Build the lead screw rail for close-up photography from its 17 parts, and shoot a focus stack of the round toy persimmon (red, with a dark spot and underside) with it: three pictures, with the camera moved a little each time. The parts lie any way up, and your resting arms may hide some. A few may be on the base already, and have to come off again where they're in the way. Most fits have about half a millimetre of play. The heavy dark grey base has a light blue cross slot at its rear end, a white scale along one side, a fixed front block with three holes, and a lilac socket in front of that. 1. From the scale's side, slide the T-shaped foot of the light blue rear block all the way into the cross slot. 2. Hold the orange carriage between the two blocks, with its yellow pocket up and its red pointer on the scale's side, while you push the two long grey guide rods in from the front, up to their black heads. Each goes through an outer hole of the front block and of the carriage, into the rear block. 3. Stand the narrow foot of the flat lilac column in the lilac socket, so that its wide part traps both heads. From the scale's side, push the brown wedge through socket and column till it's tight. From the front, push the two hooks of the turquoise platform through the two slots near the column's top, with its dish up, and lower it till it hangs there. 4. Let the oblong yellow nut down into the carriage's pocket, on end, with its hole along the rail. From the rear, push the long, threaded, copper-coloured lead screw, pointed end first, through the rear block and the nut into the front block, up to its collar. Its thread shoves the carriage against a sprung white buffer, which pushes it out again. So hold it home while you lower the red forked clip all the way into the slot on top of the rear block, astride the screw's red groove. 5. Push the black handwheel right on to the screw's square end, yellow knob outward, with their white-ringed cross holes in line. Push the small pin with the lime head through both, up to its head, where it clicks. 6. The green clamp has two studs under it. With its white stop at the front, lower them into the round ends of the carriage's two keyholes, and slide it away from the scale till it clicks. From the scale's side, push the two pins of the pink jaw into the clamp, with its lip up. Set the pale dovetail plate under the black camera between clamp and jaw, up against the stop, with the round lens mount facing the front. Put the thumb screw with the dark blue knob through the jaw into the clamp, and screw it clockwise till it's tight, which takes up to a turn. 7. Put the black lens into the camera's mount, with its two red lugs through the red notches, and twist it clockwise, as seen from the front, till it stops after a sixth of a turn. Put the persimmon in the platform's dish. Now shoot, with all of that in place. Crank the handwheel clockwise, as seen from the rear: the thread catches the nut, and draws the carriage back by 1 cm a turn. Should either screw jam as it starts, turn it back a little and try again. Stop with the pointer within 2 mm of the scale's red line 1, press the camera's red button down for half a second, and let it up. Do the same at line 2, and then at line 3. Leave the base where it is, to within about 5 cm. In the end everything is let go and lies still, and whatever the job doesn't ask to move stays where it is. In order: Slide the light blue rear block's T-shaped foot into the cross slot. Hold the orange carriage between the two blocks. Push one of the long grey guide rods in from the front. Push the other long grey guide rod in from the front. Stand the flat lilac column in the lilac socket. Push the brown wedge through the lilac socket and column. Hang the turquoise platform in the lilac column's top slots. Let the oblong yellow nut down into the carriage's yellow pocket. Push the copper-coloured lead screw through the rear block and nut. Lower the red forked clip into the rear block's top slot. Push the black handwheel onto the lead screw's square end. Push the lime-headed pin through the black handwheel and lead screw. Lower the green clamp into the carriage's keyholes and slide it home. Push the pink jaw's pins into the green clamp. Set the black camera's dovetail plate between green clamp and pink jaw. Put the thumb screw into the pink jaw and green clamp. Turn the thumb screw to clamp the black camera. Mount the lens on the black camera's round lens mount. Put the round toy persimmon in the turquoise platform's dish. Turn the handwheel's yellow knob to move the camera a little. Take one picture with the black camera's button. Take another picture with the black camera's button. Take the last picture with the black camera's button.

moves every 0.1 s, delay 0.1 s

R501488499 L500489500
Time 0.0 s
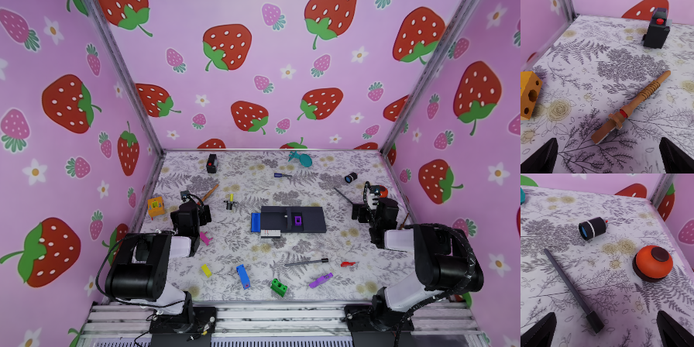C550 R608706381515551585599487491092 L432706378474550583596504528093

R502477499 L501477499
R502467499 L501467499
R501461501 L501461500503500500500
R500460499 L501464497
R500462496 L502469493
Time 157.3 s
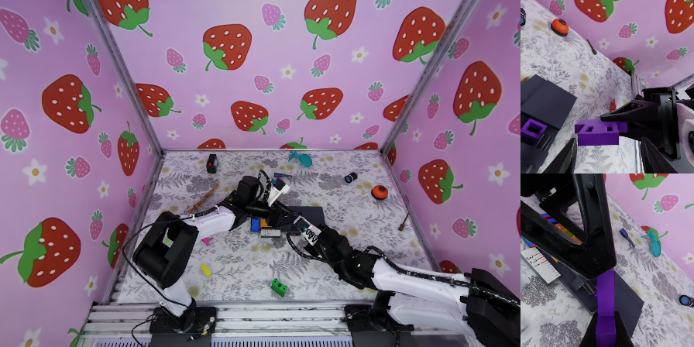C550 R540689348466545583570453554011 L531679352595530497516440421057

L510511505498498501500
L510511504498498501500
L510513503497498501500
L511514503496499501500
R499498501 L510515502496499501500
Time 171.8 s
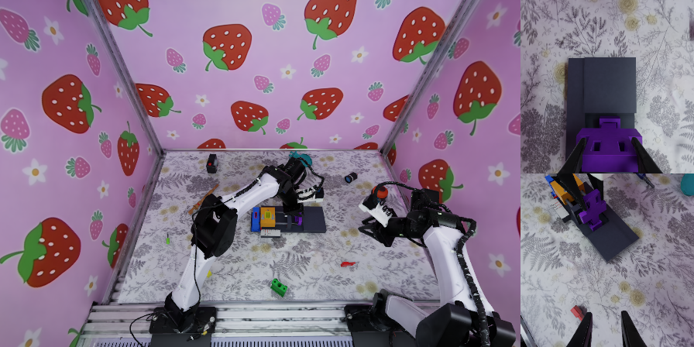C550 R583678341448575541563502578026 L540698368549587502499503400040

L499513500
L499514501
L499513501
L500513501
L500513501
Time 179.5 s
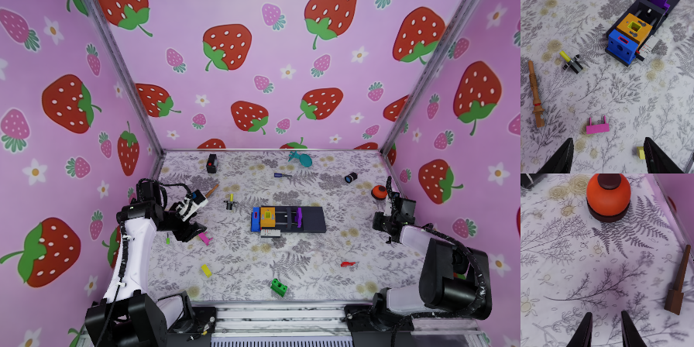C550 R620710365522577560595496470026 L451677346550576541562502421064

R506488509505502497500 L500505487500499497500
R505490508504502498500 L501504489500499497500
R503492506503501499500 L503503493500500498500
R502495504 L504501496
L504501497
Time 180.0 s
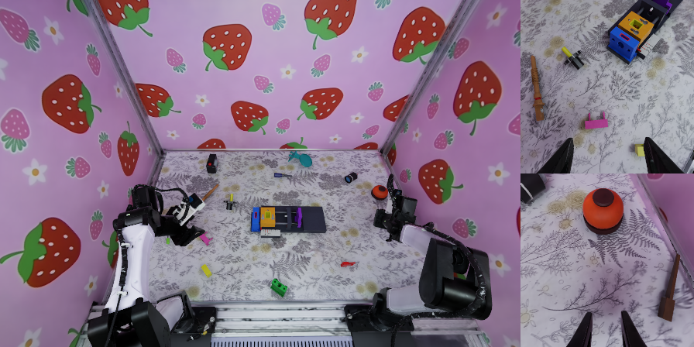C550 R622707368525574563595495468026 L450678344549576543564502423064

L504501497
L504501497
L504501497
L503501497
L503501497
L503501497
L503501497
L503502497
L502502497
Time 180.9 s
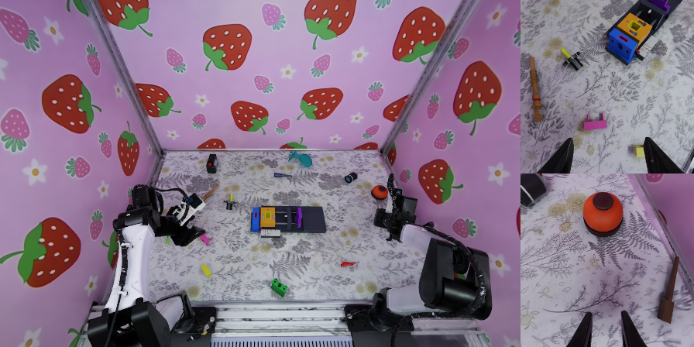C550 R622707368525574563595495468026 L451678344551575543563501423064

L501501498
hold
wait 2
R512500493502508500495
R525498488504516500495
R533498483506522500500
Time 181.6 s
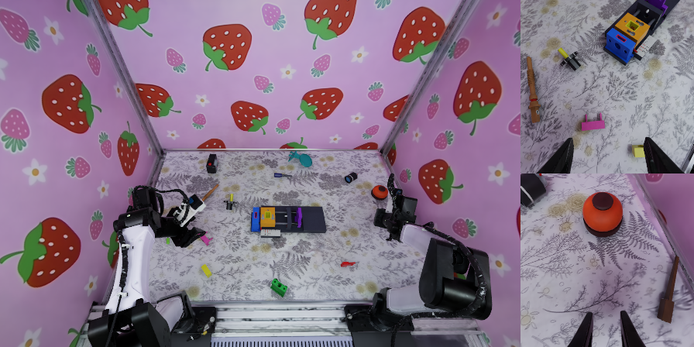C550 R624707367527573563594496465022 L451678343551575542563501422064

R538498479508526499500
R537503478508526499500
R534506481507524499500
R528505485506519499500
R524506493505514499500
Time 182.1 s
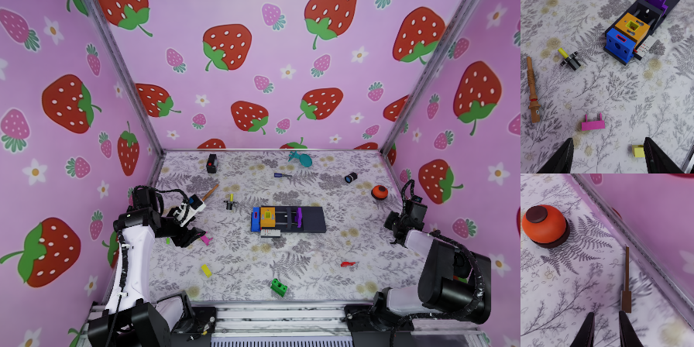C550 R636707362544568558580500440022 L451678343551575542563501422064

R520508498504511499500
R518509500503509499500
R516506501504507498500
R515501503504506497500
R512499503504505497500
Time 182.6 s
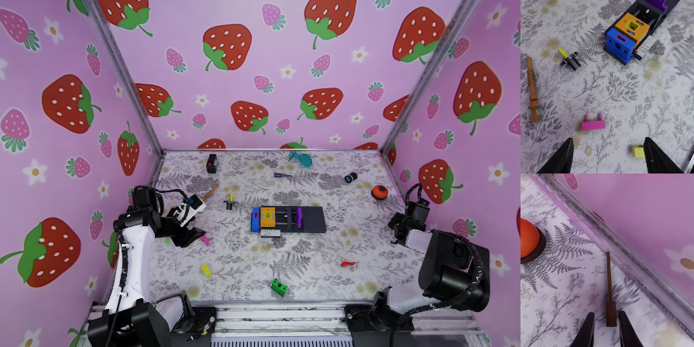C550 R641710362549567556574502433022 L451678343551575542563501422064

R507501500502504498500
R504503498501503499500
R501505496500502500500
R500506495
R500506495
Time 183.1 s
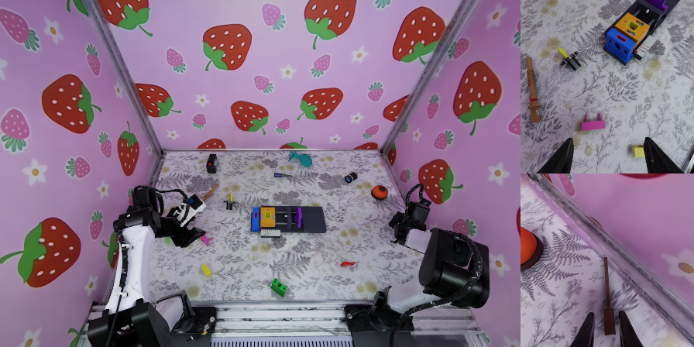C550 R642709363550565557573502432022 L451678343551575542563501422064

R500506495
R500506495
R500506495
R500506495
R500507495
R500506496
R500503498
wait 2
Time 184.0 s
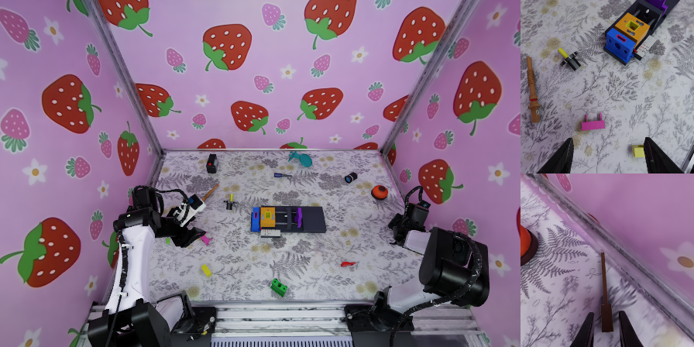C550 R642711361551566555572502431022 L451678343551575542563501422064

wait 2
R500502502499497500500
R500505504499495499500
R500506506499493499500
R501506507499492499500
R502505507499492499500
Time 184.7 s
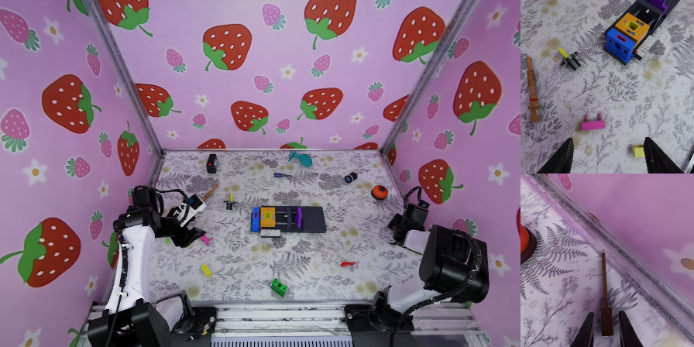C550 R643713362550566556574500433022 L451678343551575542563501422064

R502503508500492499500
R502503509500494500500
R503502510501495500500
R503500511501496500500
R505499512502496499500
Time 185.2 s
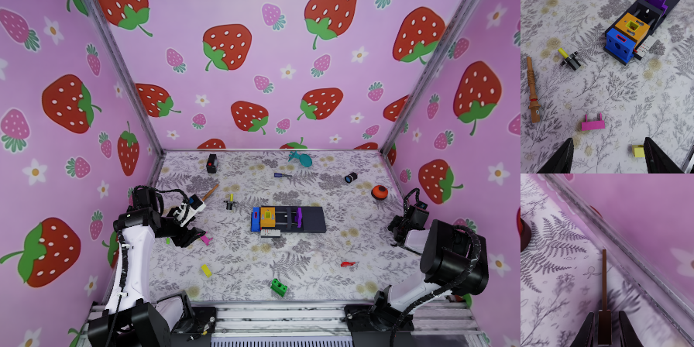C550 R643717362548568556577499436022 L451678343551575542563501422064

R506497514503497499500
R506496514503497499500
R506496514503497499500
R507496514503497499500
R507497513502497499500
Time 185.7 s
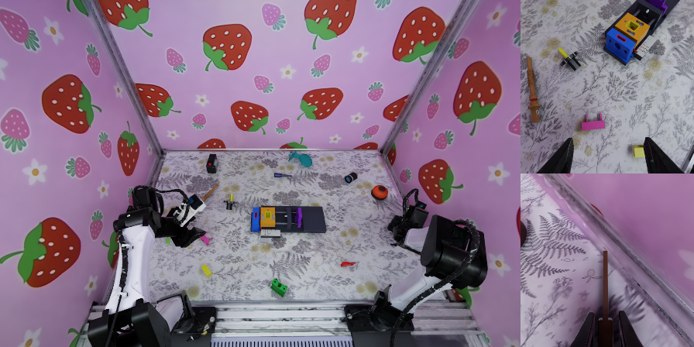C550 R645718364547568557577499436022 L451678343551575542563501422064

R507498513502497499500
R506498514502498499500
R506498514502498499500
R506496511
R505496507502500500500
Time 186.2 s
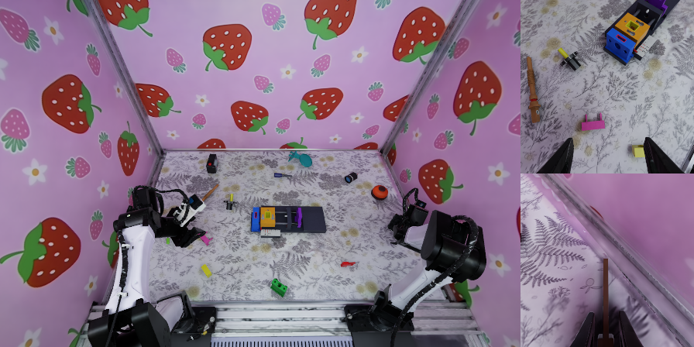C550 R646720366548567557577499436022 L451678343551575542563501422064

R504496505
R503496506
R503496506
R503496506
R503497505
R501499503
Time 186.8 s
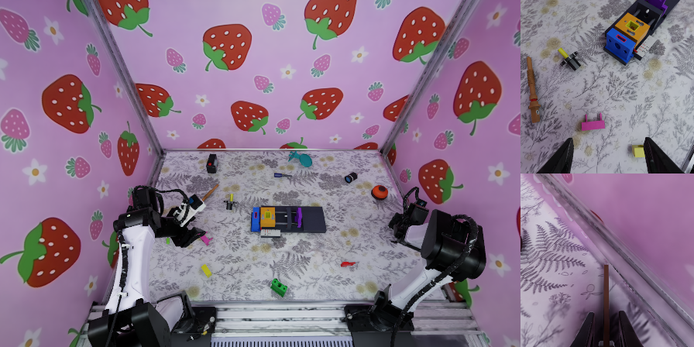C550 R647719368548566557577499436022 L451678343551575542563501422064

hold
hold
hold
R500500500500499500478
R500500500500499500478
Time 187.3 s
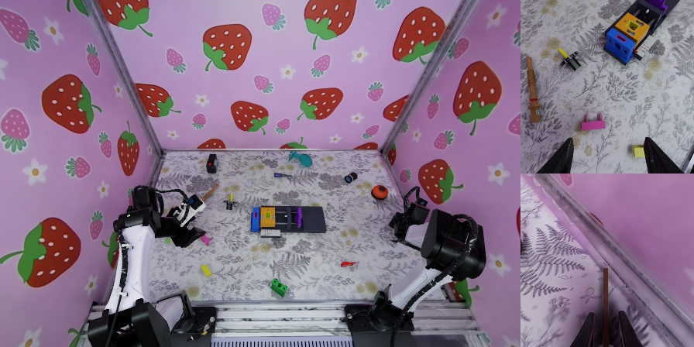C550 R647719368548566558577500436011 L451678343551575542563501422064

R500500500500500500490
R500500500500500500490
R500500500500500500490
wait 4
R500501499500500500517
R500501499499500500517
R500501499500500500514
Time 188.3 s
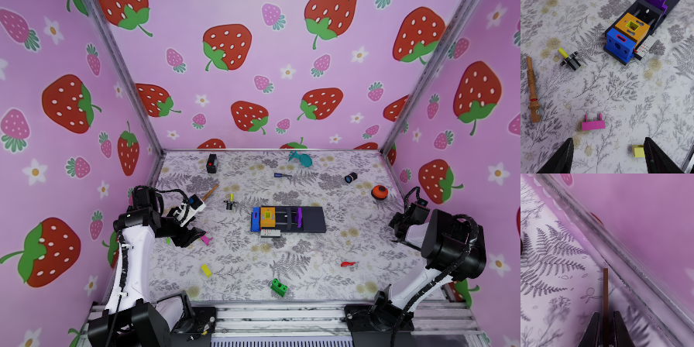C550 R647719368548566558577500436026 L451678343551575542563501422064

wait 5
R493498493499500500500
R486495486498500501500
R485495486
R486490485
R486488487
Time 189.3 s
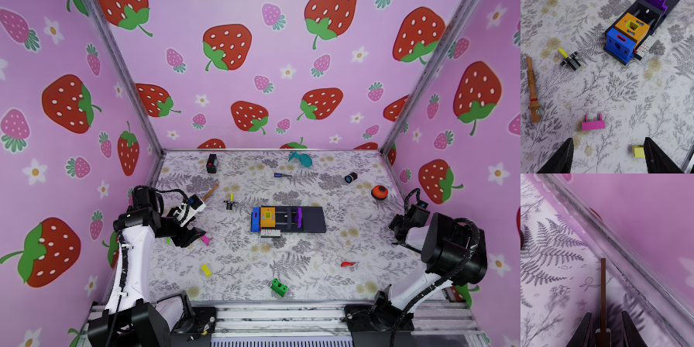C550 R645717365547566558577500436026 L451678343551575542563501422064

R484488483
R484487481
R490490488
R496494494498501500500
R498500497
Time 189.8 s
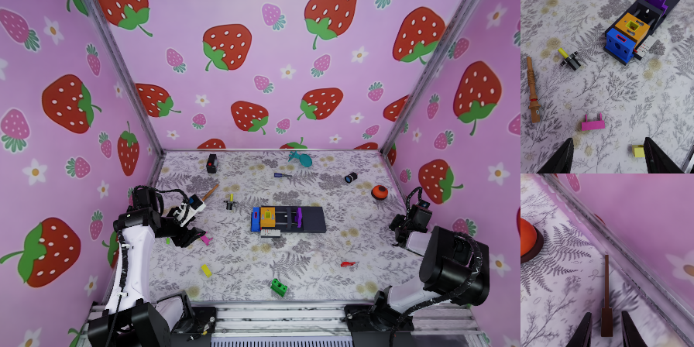C550 R642712362547566559577501437026 L451678343551575542563501422064

R498500498
R499499498
R499499499
R499499499
R499498499
R499498499
R499497500
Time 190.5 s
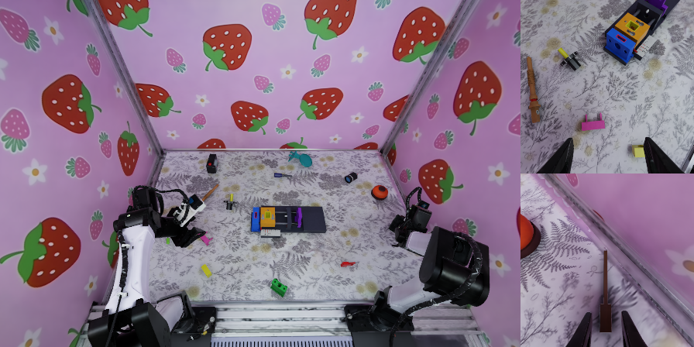C550 R642713361547567557577500436026 L451678343551575542563501422064

R500496501
R501495502
R501495502
R501497501
hold
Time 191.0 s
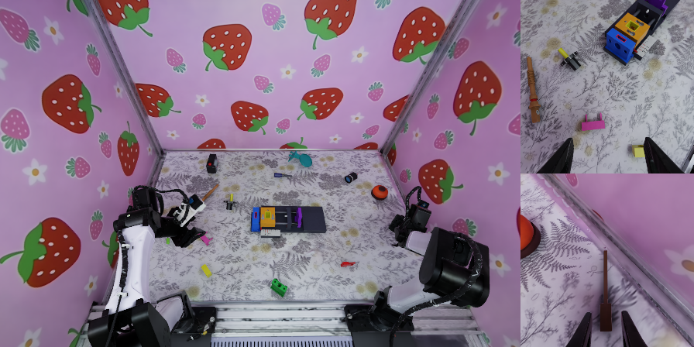C550 R642712361548567557577500436026 L451678343551575542563501422064

hold
hold
R502499504501499498495
R504497508501498497495
R506496511501498496500
R507496512501498496500
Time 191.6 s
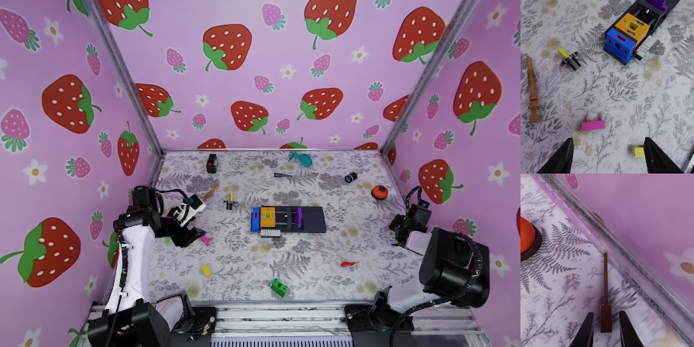C550 R643710362548565558577500436022 L451678343551575542563501422064

R506499510500498497500
R502504504
R500507499498499499500
R498509496498500500500
R497510495
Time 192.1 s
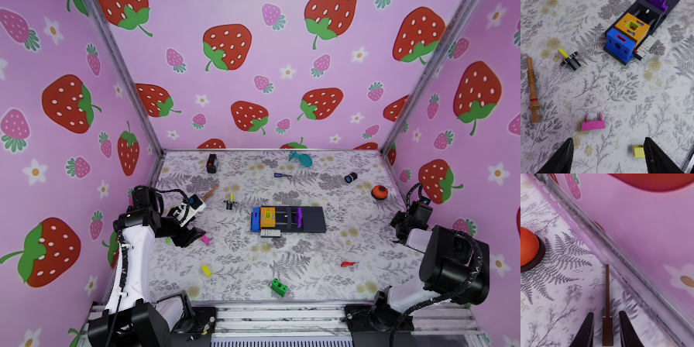C550 R644709364549564559577499437022 L451678343551575542563501422064

R497510495
R497510495
R497510495
R497510495
R498509496
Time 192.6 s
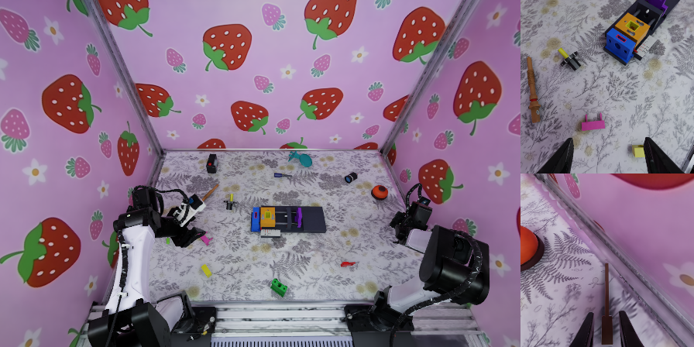C550 R643710363549564558577498437022 L451678343551575542563501422064

R499506498
R500503500
hold
hold
hold
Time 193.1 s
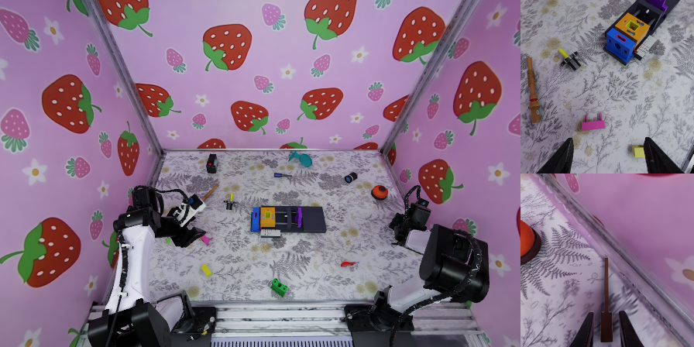C550 R643711363549565558577498437022 L451678343551575542563501422064

R502502500500500502500
R505504501501501503500
R507505502501502504500
R506502503502501504500
R507499506503502503500
R508497509504502503500
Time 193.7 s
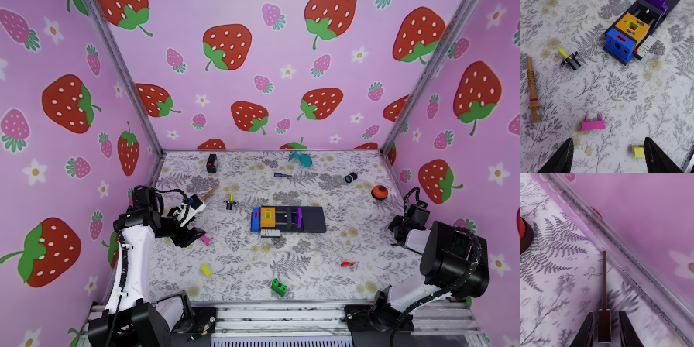C550 R644715362548568556577498436022 L451678343551575542563501422064

R508497510504501503500
R509497511504501503500
R509497511504501502500
R508497511504500501500
R508498511504500501500
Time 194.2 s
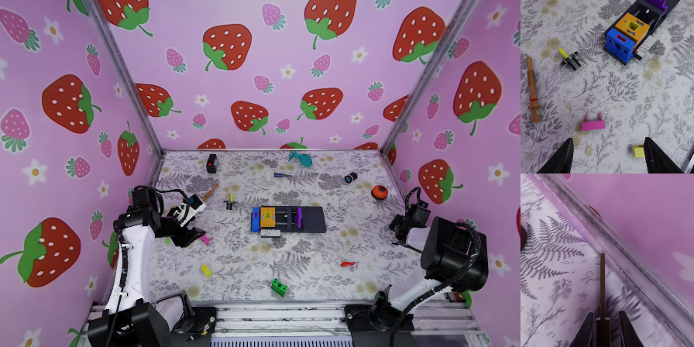C550 R645717364547569556577500436022 L451678343551575542563501422064

R509497511504500501500
R509496511504500500500
R510496512504500500500
R510497512503500500500
R509497511503500500500
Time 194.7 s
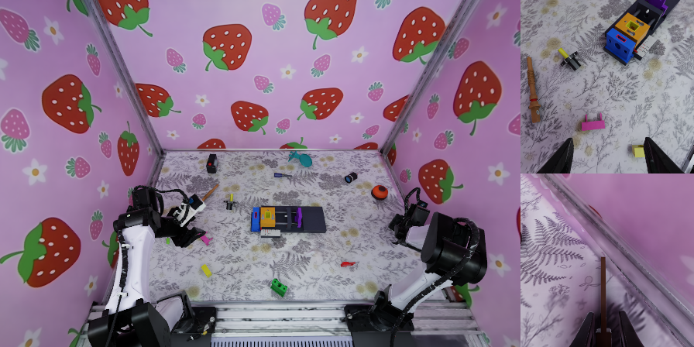C550 R646719366547568556576500436022 L451678343551575542563501422064

R509497511503500500500
R509498510503500500500
R510498510503500500500
R507498508
R504498506501499500500
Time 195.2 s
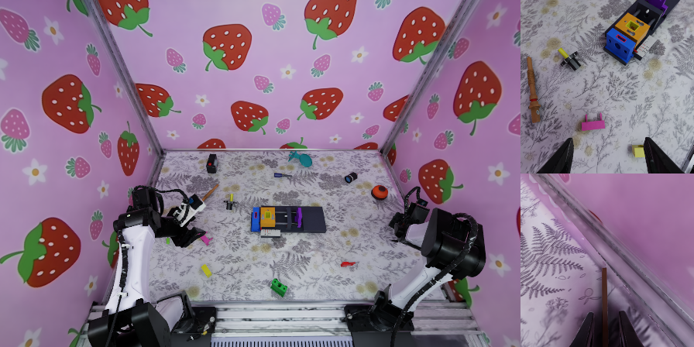C550 R648720368548567557576500435022 L451678343551575542563501422064

R503498504
R502498504
R502498504
R502498504
R502498504
R502498503
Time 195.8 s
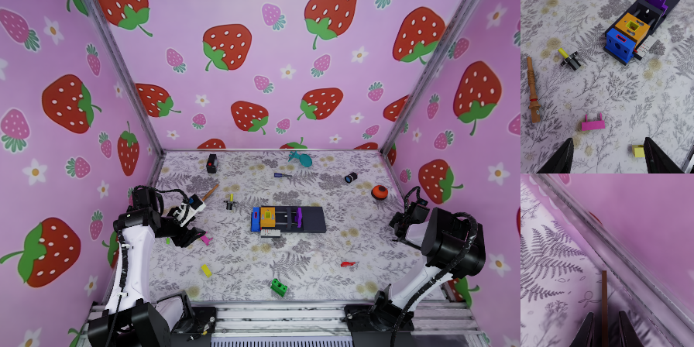C550 R648719369548566558577500436022 L451678343551575542563501422064

R502499501
hold
hold
hold
hold
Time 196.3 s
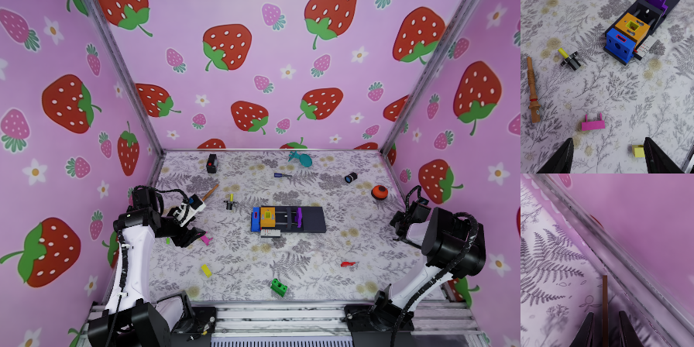C550 R649719369547567558577501436022 L451678343551575542563501422064

hold
hold
R500500500500500500478
R500500501500500500478
R500500500500500500490
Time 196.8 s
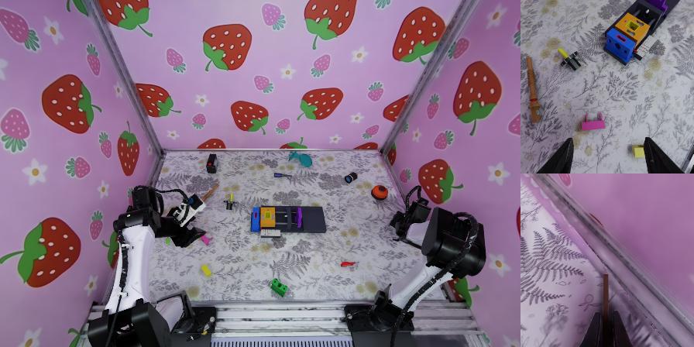C550 R649719369547567558577501436010 L451678343551575542563501422064

R500500500500500500490
R500500500500500500490
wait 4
R500500500500500500517
R499501499500500500517
R500501500500500500514
hold
hold
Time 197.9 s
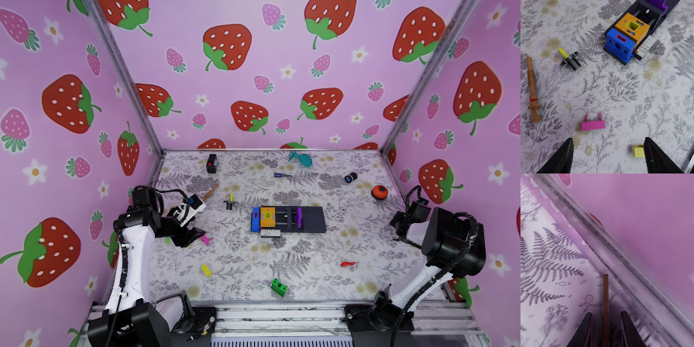C550 R649719369547567558577501436026 L451678343551575542563501422064

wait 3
R492498494499500500500
R485495487498499501500
R485496487
R485491484
R486488486499501501500
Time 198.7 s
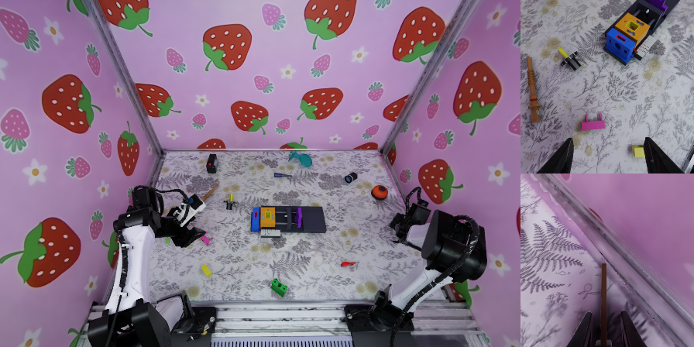C550 R647718366546568557577501436026 L451678343551575542563501422064

R484486484
R484484483
R490489488500501500500
R496493494
R498499497
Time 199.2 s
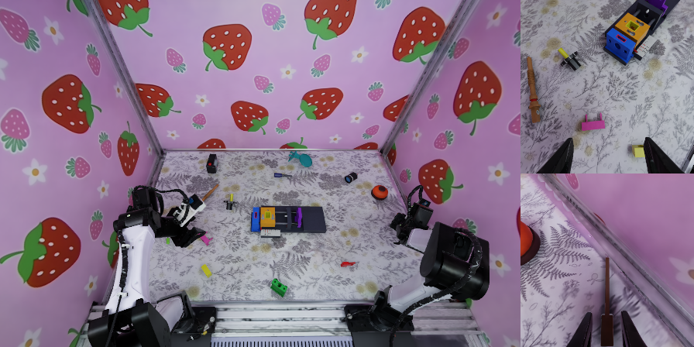C550 R644713363546567558578501437026 L451678343551575542563501422064

R498500497
R499498498
R499498499
R499497499
R499497500
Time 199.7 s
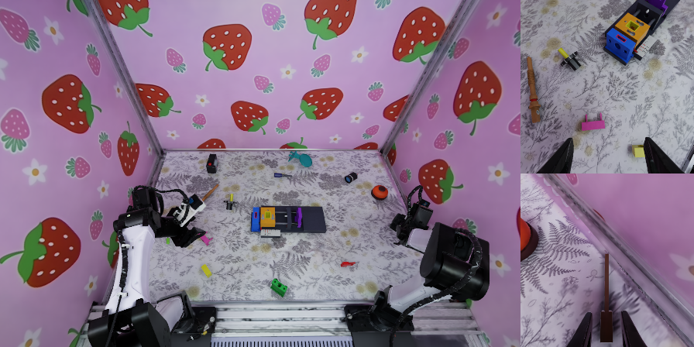C550 R643713363546568557577501437026 L451678343551575542563501422064

R499496500
R500496501
R500496501
R500498501
hold
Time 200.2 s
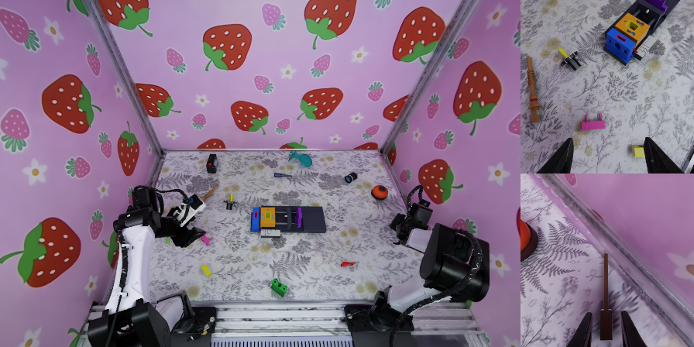C550 R643713363547568557577501436026 L451678343551575542563501422064

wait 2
R499497498501500499495
R497494496502500499495
R497495495
R496501494
R497507494
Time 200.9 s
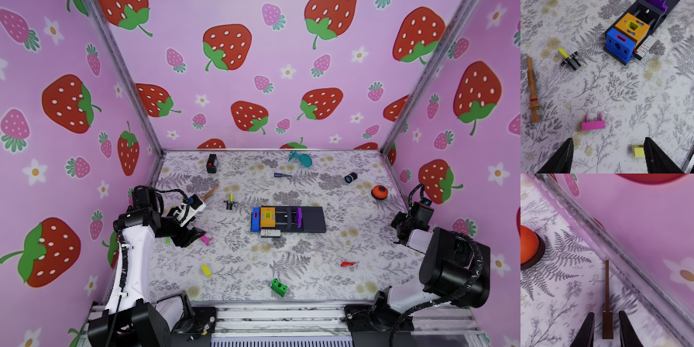C550 R643709363548565559577502436022 L451678343551575542563501422064

R497509495
R497508495
R497508495
R498507496
R499504498
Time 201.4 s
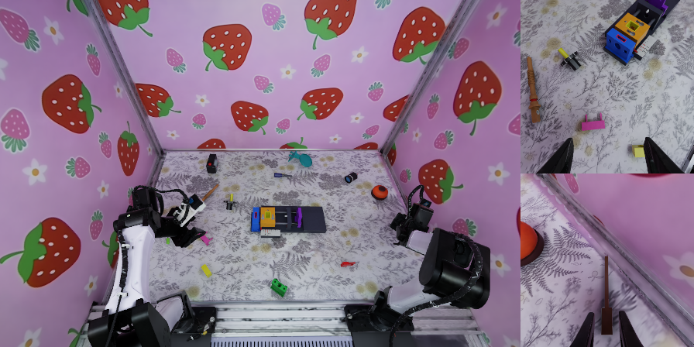C550 R643711362547566558577501436022 L451678343551575542563501422064

hold
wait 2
R502501503500499499500
R503500506
R505500508501499498500
R506497510501499497500
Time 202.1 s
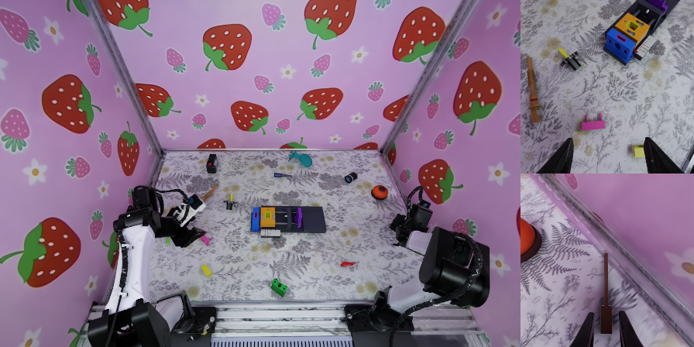C550 R642712362547567557577501436022 L451678343551575542563501422064

R507494512502499496500
R508494512502499496500
R508494514502498496500
R508495513501498496500
R509495512501499497500
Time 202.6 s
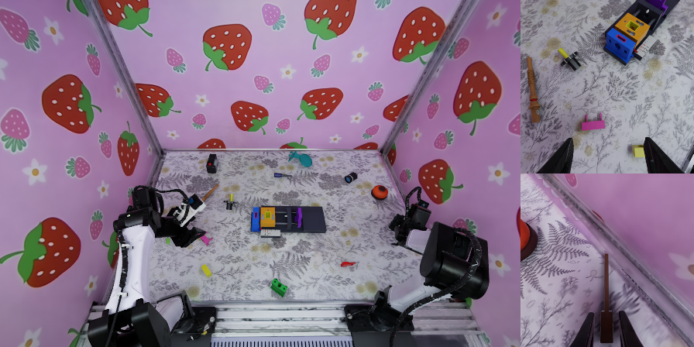C550 R644714363547567558577500436022 L451678343551575542563501422064

R511496511502500497500
R512496510502500497500
R511496508502500497500
R510495509502500498500
R511495511502500498500
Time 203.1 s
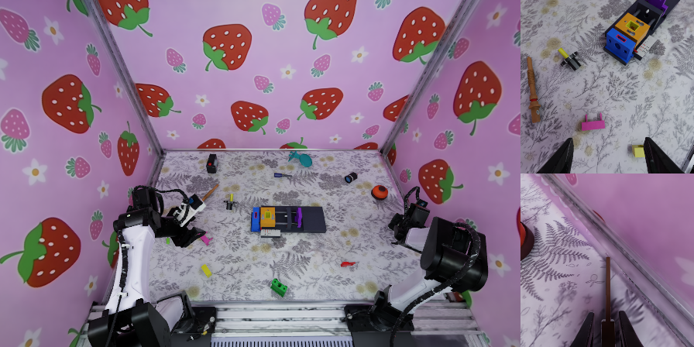C550 R645716365548566558577499437022 L451678343551575542563501422064

R512496511
R512498511
R512499510
R511498510
R511498510502499498500
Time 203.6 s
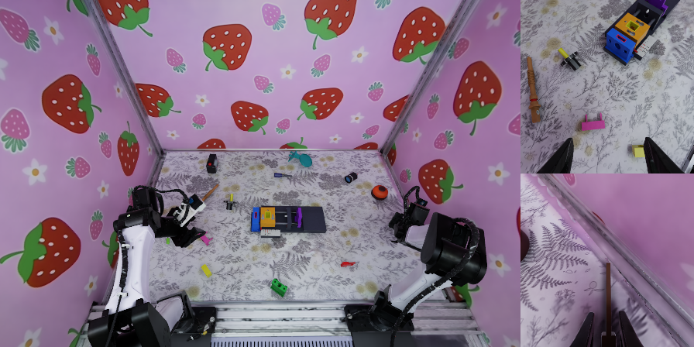C550 R646718367548567557577499436022 L451678343551575542563501422064

R511497511503499498500
R511497511503499498500
R507497508502499499500
R504497505501499500500
R502497502
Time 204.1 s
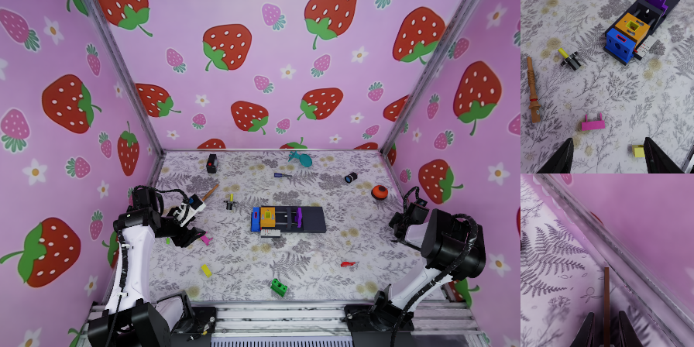C550 R647719368548566557577499436022 L451678343551575542563501422064

R501498502
R502498502
R502498502
R501498502
R501498502
R502498502
R502498501
R502498501
R502498501
R501498501
R501498501
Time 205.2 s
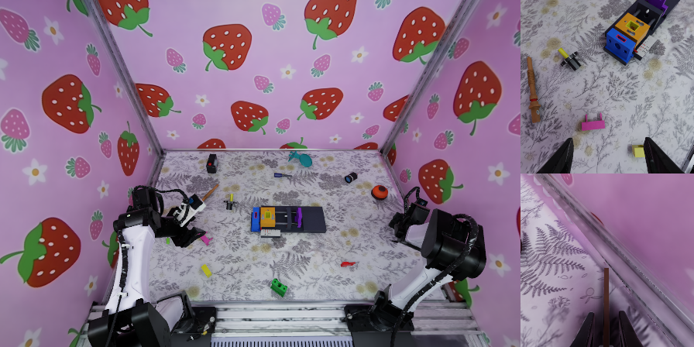C550 R648719368548566558577500437022 L451678343551575542563501422064

R501498501
R501498501
R501498501
R501498501
R501498501
R501498501
R501498502
R500498501
R500499501
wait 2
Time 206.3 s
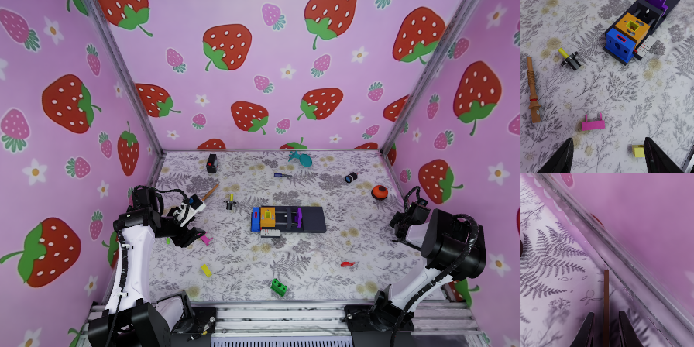C550 R648718368548566558578499437022 L451678343551575542563501422064

R500500500499501500478
R500500500499501500478
R499500500499500500490
R499501499499501500490
R499502498499501501490
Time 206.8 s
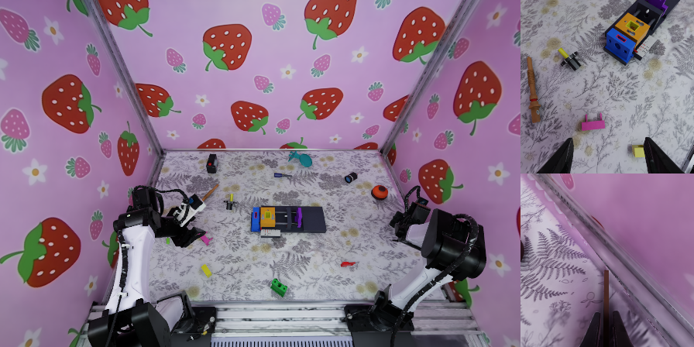C550 R648718369548565558578500437011 L451678343551575542563501422064

R500502498
R500501498
hold
hold
hold
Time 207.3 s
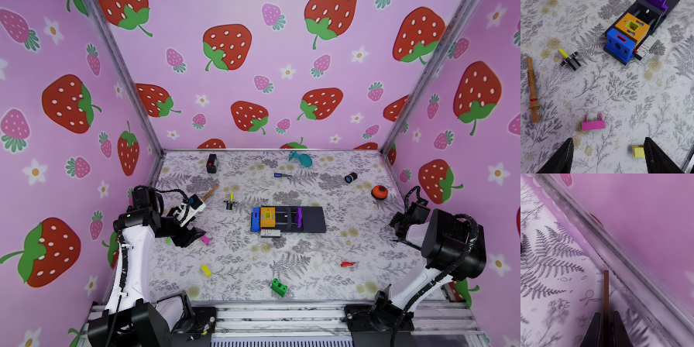C550 R648718368548566558577500436011 L451678343551575542563501422064

R500500500500500500517
R498500501500499500517
R499500501500499500514
hold
hold
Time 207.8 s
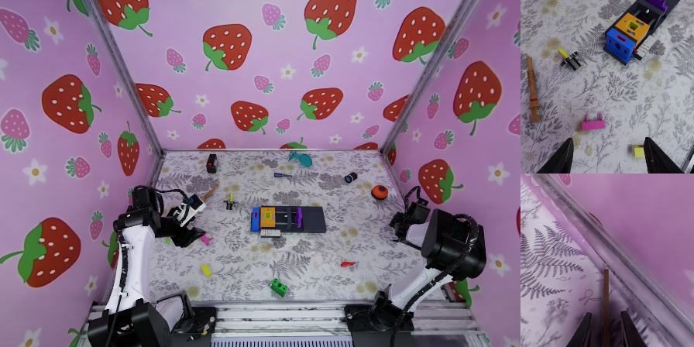C550 R648719368548567557577499436026 L451678343551575542563501422064

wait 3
R494498493499500500500
R488496485498501501500
R488497485
R486498482497501502500
R487500481496501502500
R485498478496501502500
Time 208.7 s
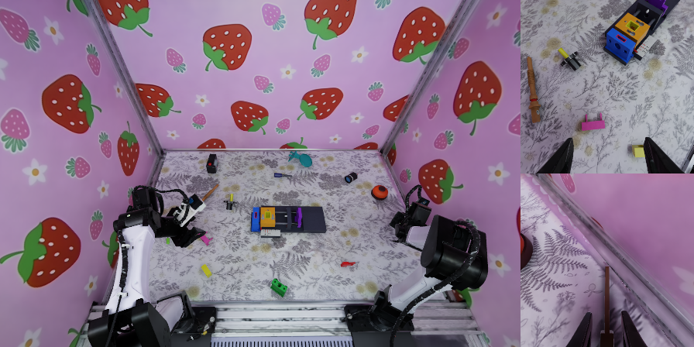C550 R646714365549566558577500436026 L451678343551575542563501422064

R484496478496501502500
R490498487497500501500
R495502494498500501500
R497508496497500502500
R497509496
